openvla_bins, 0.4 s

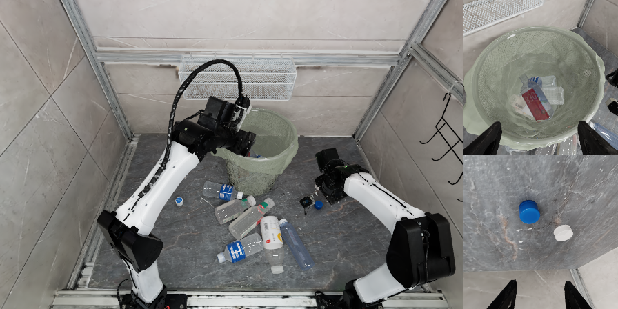R 364 135 883, 29 29 91, -48 -78 41, 49. L 28 -55 731, 45 -7 89, 82 43 -38, 77. Camera 874, 1 -65 -76

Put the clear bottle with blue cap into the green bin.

128 128 128 128 128 128 140 128 128 127 130 128 128 218
